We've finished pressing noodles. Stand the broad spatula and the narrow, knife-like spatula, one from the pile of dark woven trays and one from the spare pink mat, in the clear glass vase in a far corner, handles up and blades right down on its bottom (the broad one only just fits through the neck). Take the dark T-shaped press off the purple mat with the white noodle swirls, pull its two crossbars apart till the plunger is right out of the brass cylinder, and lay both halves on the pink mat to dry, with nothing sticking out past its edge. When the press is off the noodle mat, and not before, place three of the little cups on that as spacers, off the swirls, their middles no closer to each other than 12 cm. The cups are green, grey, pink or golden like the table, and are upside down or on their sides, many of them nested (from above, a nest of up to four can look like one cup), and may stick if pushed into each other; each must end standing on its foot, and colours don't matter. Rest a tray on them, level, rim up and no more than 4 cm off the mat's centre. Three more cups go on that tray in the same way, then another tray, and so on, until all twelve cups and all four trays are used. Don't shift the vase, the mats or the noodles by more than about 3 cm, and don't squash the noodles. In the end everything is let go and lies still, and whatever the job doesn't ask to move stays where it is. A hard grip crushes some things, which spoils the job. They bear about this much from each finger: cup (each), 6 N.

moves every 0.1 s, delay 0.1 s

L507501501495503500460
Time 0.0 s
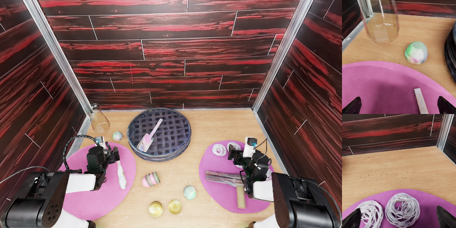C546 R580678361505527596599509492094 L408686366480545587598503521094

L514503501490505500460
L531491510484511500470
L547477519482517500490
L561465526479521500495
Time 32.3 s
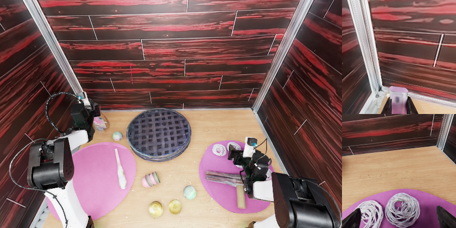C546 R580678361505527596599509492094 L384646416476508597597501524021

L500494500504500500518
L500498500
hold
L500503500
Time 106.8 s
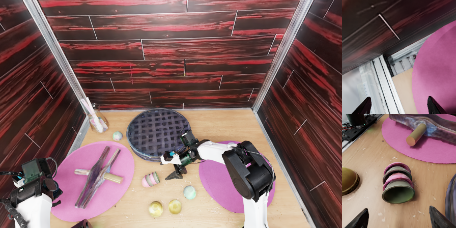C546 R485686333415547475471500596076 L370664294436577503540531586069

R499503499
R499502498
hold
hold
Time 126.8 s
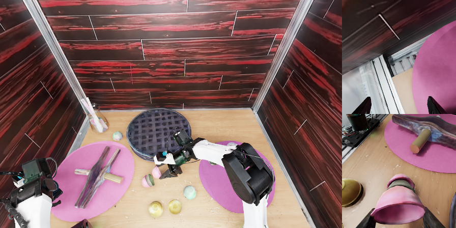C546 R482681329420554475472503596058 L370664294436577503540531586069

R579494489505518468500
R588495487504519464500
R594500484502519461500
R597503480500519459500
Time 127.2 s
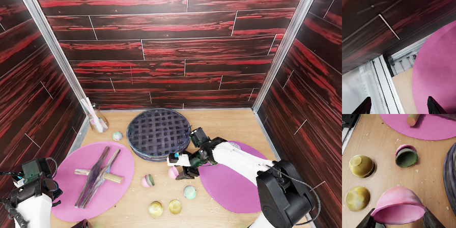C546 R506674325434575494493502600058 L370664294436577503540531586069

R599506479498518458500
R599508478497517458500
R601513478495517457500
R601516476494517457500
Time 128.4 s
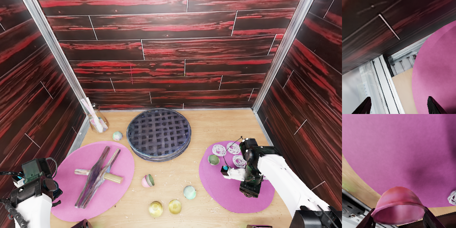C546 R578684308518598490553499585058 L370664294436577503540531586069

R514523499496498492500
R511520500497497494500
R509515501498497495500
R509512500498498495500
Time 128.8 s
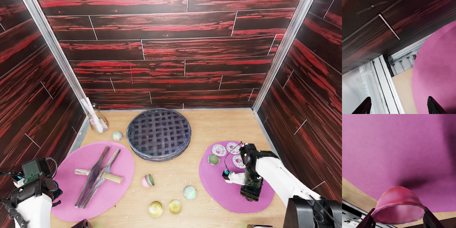C546 R579691307520597489553499585058 L370664294436577503540531586069

R508509499497498495500
R508507498496498495500
R508504497496498495500
R508502497496498496500
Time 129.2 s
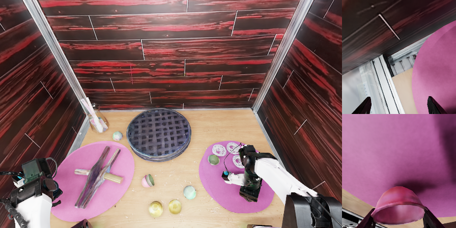C546 R580693308521597489553498585058 L370664294436577503540531586069

R508502496496498496500
R507501496496498496500
R507501496496497496500
R506501496496498496500
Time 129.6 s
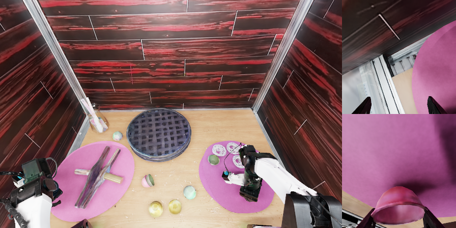C546 R580693308522597489552498585058 L370664294436577503540531586069

R505501497497498497500
R503500497
R501500498499499499525
R500500498499500500525
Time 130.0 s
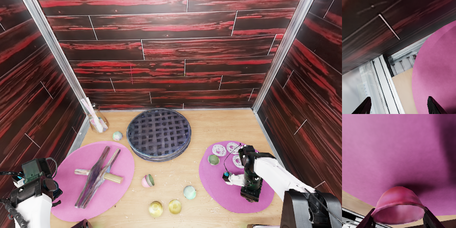C546 R582693307525596487551499586068 L370664294436577503540531586069

R499500498499500500514
R499500498
hold
hold
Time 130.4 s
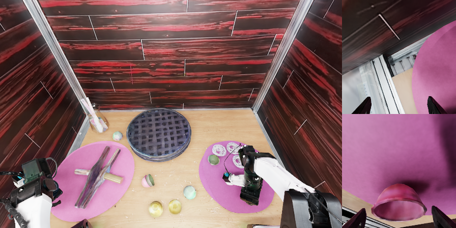C546 R582693307525596486551499586082 L370664294436577503540531586069

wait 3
R499496499
R499491497499501501500
R498481497
R497471499
R486464507504499506494
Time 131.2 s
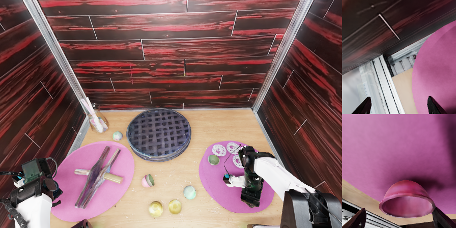C546 R581690305525595483551502586082 L370664294436577502540531586069

R476462511506497510494
R452468513508492519500
R431473514509487527500
R413477516510484535500
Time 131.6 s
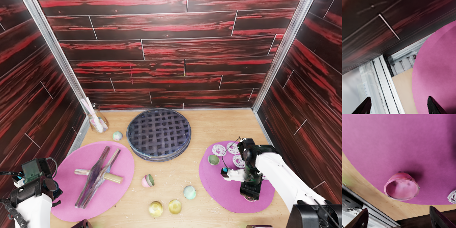C546 R572681309515599492542501591077 L370664294436577502540531586069

R403478519510483539500
R398478522510483542500
R395477526510483544500
R394482529508483545500
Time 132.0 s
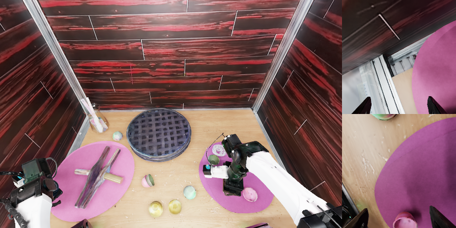C546 R545677313482598498521506598077 L370664294436577502540531586069

R392486531507483546500
R392494530506482547500
R392497530505482547500
R393500528504481547500
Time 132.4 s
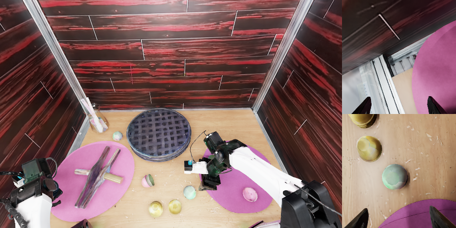C546 R521679319453588493503509600077 L370664294436577502540531586069

R395502525502480547500
R402501524502480543500
R407497525502481541500
R426490522504485534500
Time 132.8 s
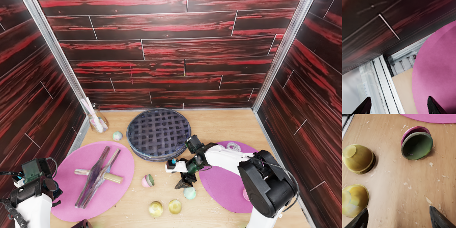C546 R491691326427565478479511597077 L370664294436577502540531586070

R444486517504488527500
R466480510503493520500
R477479508503495515500
R485482504502497511500
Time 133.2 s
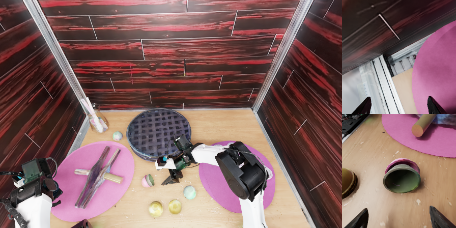C546 R480691330420553473471504596077 L370664294436577502540531586070

R487485503501497509500
R488486503501497508500
R489486503501497508500
R491489502501498507500
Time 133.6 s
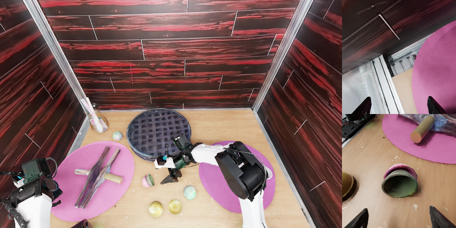C546 R479689330418550473470502595077 L370664294436577502540531586070

R494494501500499504500
R497498500
hold
hold
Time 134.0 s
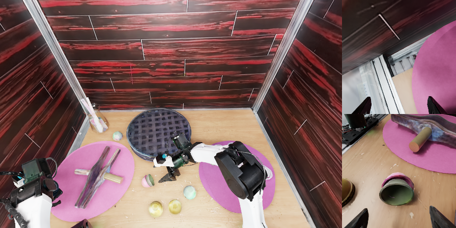C546 R477688330416547472469501595077 L370664294436577502540531586070

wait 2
R498505501501501498500
R496510501502501496500
R490517498503501495500
R486523497504501493500
R483523496504501494500
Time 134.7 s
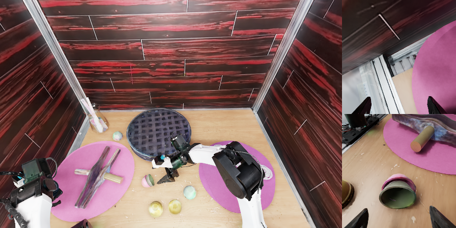C546 R474691329418548471467501594077 L370664294436577502540531586070

R483521497503501495500
R487515500503502497500
R491510503504502497500
R496506505504503498500
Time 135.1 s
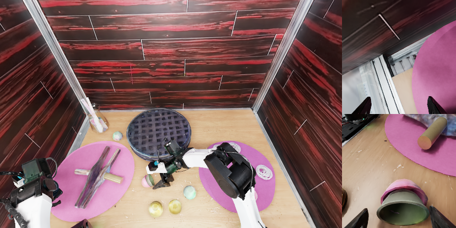C546 R469695326419550469466502594077 L370664294436577502540531586070

R498504506503503498500
R500504506503502498500
R501505505502502497500
R501505504502502497500
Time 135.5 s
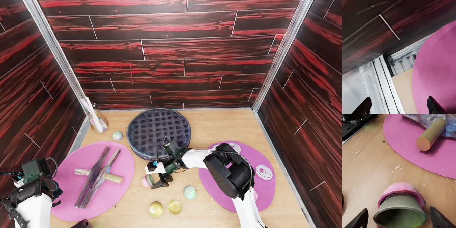C546 R468695326419550470466501594077 L370664294436577502540531586070

R502505504502502497500
R502505503502502498480
R502504501501501498480
R501503500501501499489
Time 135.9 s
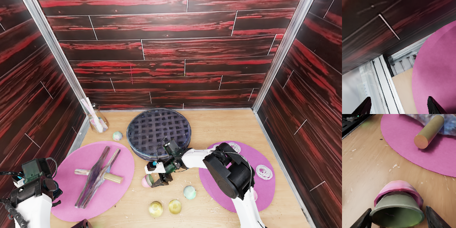C546 R469696327419552472467500595058 L370664294436577502540531586070

R501502500
R501502500
R502502499
R502502499
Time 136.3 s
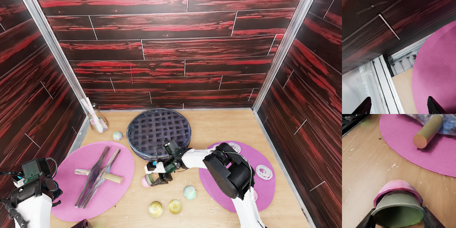C546 R468696328419552473468500595058 L370664294436577502540531586070

R502502498
R502502498
R502502498
R502502498
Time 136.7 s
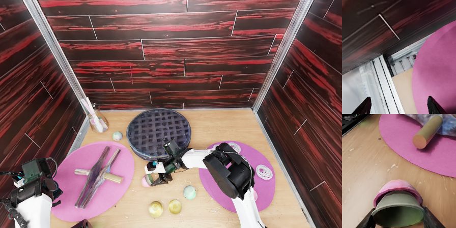C546 R468696328419552473468499595058 L370664294436577502540531586070

R502502498
R502502498
R502502498
R502502498
R502502498
R502502498
R502501498
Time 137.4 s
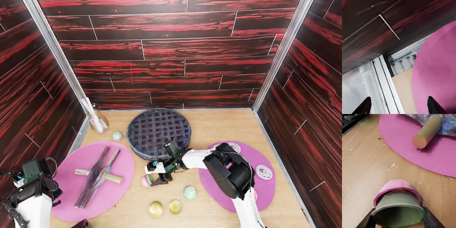C546 R468696328419552473468498595058 L370664294436577502540531586070

R501501499
R503500499
R505499500499499499500
R510497501
R514494503
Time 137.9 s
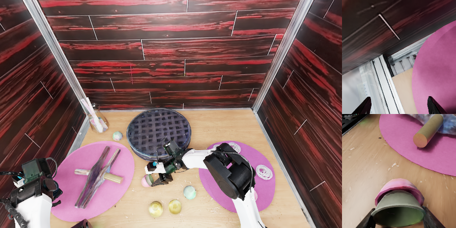C546 R469696327420553473468500595058 L370664294436577502540531586070

R516486504499499500500
R516478506499499501500
R510464507
R503451508503499505500
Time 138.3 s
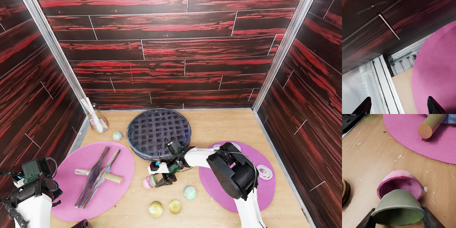C546 R476696326424557470469508595058 L370664294436577502540531586070

R495446511505498508500
R491447513507498510500
R491460513507498510500
R493471511506499509500
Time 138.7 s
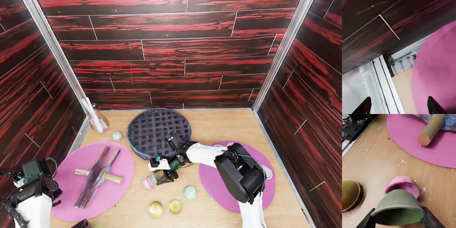C546 R476687326424558470469508595058 L370664294436577502540531586070

R493475511506499510500
R492475512506499510500
R491474512506499510500
R491474512506499510500
R491475512506499510500
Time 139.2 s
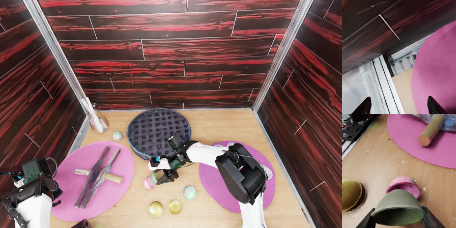C546 R476687326424558470469508595058 L370664294436577502540531586070

R492479509505498509500
R494487504503498507500
R497495500501498504500
R499500498
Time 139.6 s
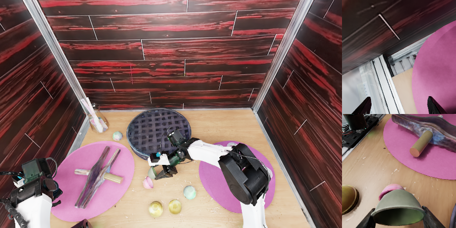C546 R474681329420553473468500595058 L370664294436577502540531586070

R500501498
R501502499
R501503499
R501503499
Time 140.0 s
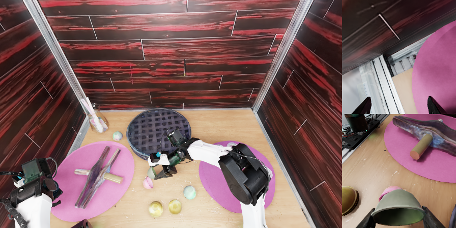C546 R474681329419552472467499594058 L370664294436577502540531586070

R501503499
R501503499
R501503499
R501503499
R501503499
R501503499
R501503499
R501503499
R501502499
R501502499
R511503503501503495500
R522504506503506492500
R547501513507512485500
R568495519511517480500
R584490524513520476500
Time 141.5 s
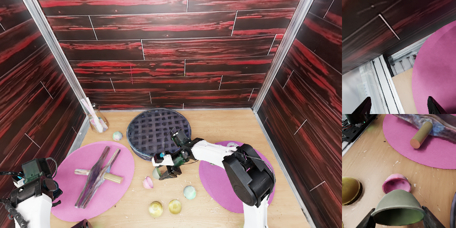C546 R485682331423561480476501597058 L370664294436577502540531586070

R592491524512521472500
R596496522508520469500
R599500518505520467500
R600501516502519466500
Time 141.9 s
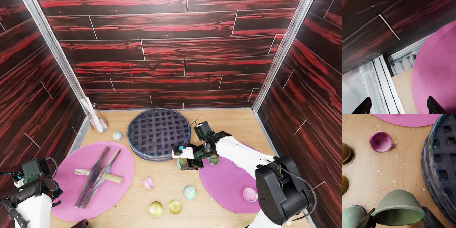C546 R513676339438579505499494600058 L370664294436577502540531586070

R600497517501518466500
R599496519500516466500
R599497520499515466500
R600503517496514466500
